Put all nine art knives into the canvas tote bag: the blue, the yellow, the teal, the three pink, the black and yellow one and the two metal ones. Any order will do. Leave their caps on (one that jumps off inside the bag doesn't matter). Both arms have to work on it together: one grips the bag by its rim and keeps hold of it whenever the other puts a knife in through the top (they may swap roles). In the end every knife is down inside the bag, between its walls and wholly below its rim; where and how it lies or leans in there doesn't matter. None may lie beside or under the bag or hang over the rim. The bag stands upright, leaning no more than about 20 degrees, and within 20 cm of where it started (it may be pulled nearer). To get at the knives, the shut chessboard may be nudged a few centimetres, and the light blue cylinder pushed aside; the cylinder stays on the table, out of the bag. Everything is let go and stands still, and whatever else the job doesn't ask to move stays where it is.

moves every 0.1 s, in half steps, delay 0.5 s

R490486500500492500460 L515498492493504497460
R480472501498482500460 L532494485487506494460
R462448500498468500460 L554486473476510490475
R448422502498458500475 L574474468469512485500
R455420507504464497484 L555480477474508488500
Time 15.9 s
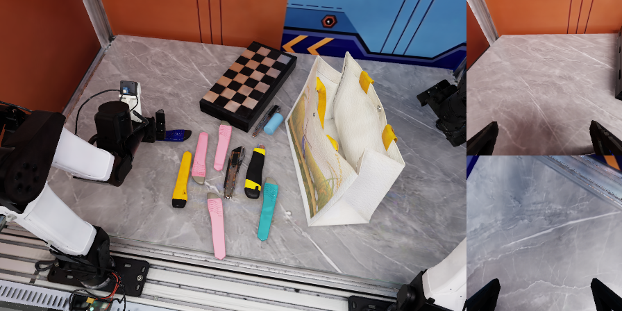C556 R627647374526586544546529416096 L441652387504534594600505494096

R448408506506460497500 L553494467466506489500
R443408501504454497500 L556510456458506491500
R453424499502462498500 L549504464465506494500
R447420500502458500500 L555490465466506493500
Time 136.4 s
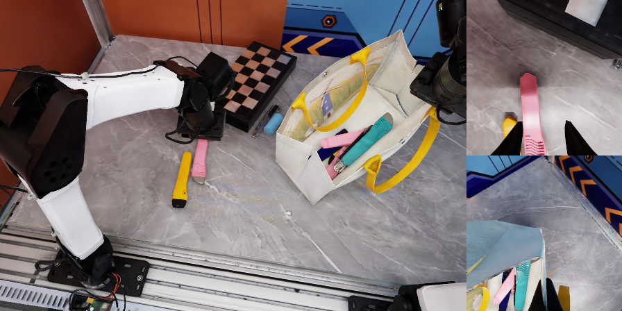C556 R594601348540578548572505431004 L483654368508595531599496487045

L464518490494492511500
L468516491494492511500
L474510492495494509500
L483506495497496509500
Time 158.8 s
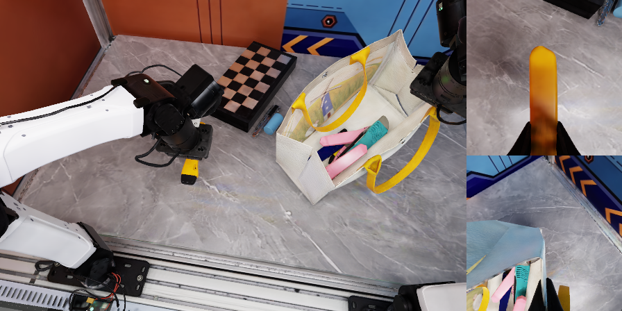C556 R594601348540578548572505431004 L479640348513592536598494479025

L583386488514530488490
L587390488516528485490
L589394489516528485490
L593404489516528485490
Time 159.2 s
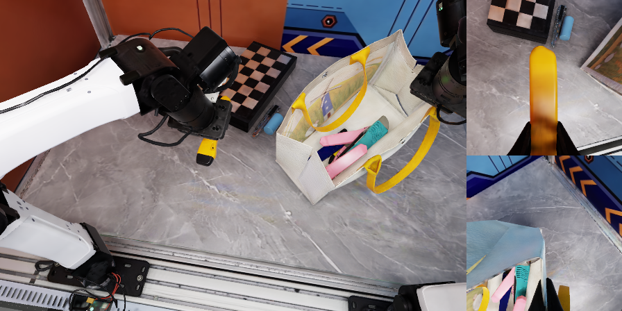C556 R594601348540578548572505431004 L492619347526587541593489465025

L598412490516526485490
L595428489514524486490
L591440489514522486490
L578452491512520486490
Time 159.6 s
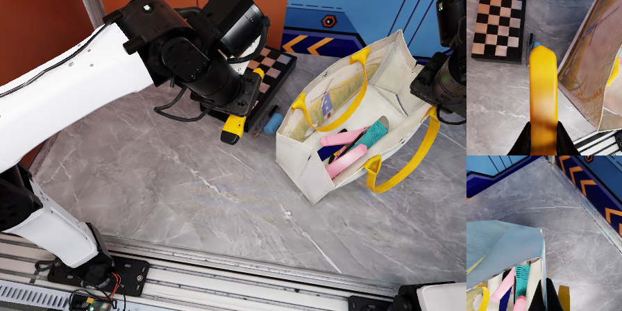C556 R594601348540578548572505431004 L506602348539581543586485451025

L580458493512518486490
L586462494514518484490
L588464494514518484490
L590478495514518484490
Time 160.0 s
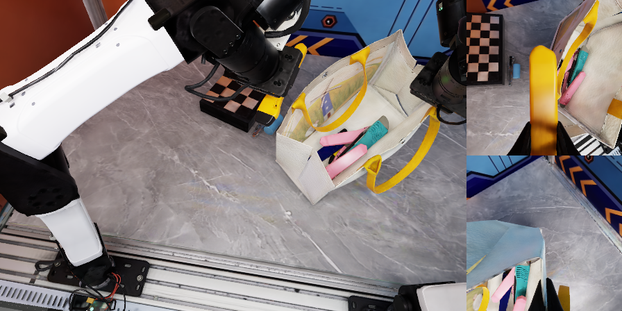C556 R594601348540578548572505431004 L522591348549575544579483441025

L595486499516516483490
L591488499514516484490
L591500497514516484490
L587506498514516486490
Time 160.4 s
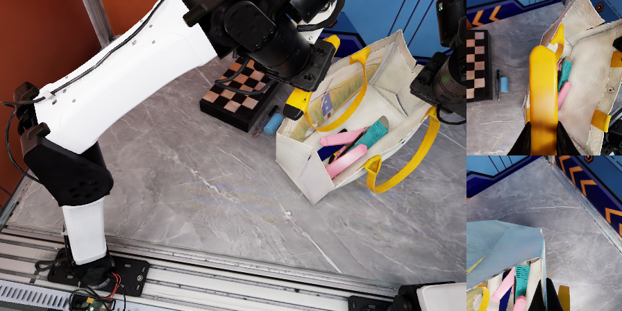C556 R594601348540578548572505431004 L534588348555572543574483435025

L578510495512514486490
L574528492509514490490
L567546489508516497490
L559548488506514499490
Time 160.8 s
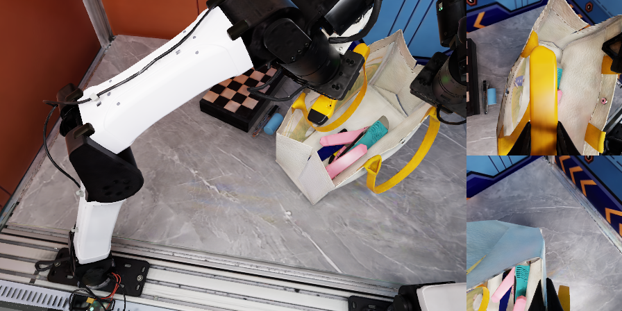C556 R594601348540578548572505431004 L546592348559570541569484429025

L558552493506514497490
L559552499508514497490
L555546501507514495490
L560546506509514492490
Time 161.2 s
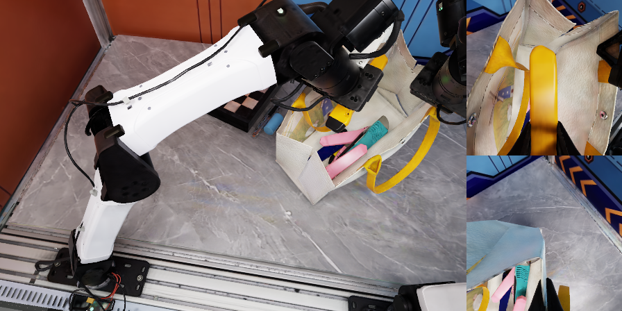C556 R594601348540578548572505431004 L555599349561569540565485426026

L560550510509514492490
L558542511509512492490
L557540513509512492490
L553534512509510492490
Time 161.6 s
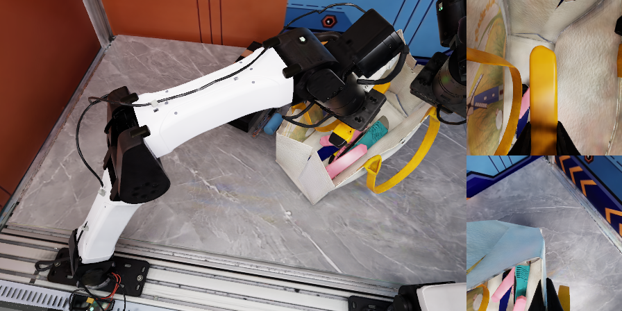C556 R594601348540578548572505431004 L560611349559572537562488423026

L548524510511510490490
L544514509511510490490
L538502508508508489490
L535500506507508491490
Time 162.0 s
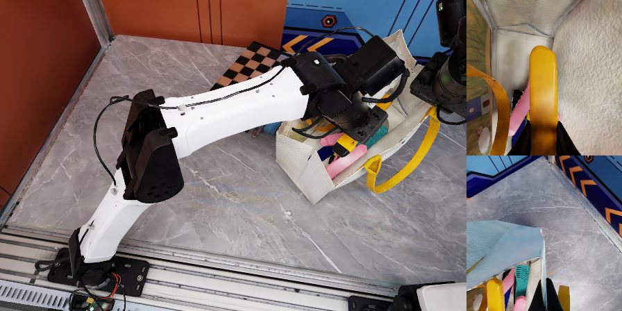C556 R594601348540578548572505431004 L565621350559573535560490420026

L532500507507506491490
L530498507507506491490
L528500508507506491490
L530504509505506491490
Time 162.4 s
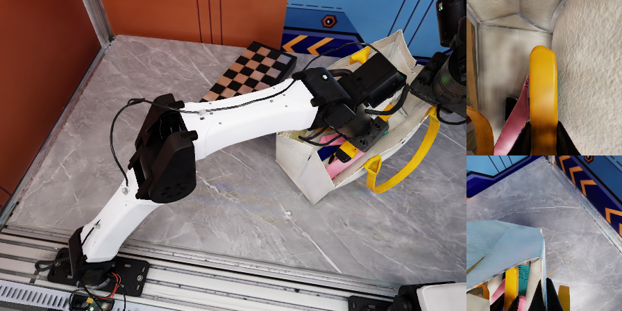C556 R594601348540578548572505431004 L570630352559573535557493418026

L532508511505504491490
L532512511505504493490
L530510511505504493490
L526510508503504493490
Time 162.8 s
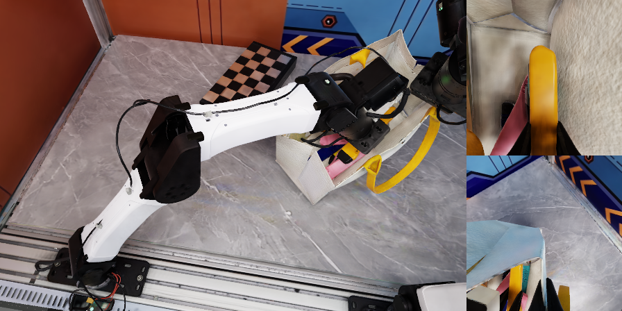C556 R594601348540578548572505431004 L572632352560572535555494417026

L521510507503502493490
L521508507503502493490
L521510507503502493490
L521510505503502493490
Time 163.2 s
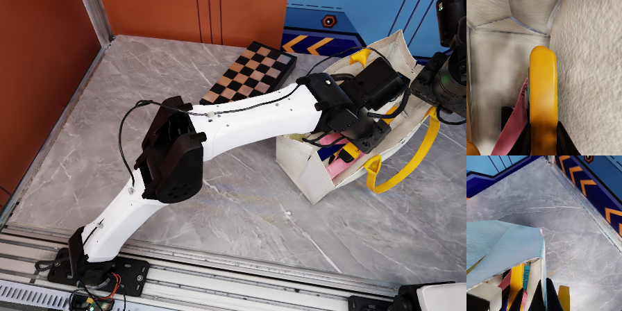C556 R594601348540578548572505431004 L573632353561571535555494416026

L519510505503502495490
L515512506
L511514502
L508514501
L508514501
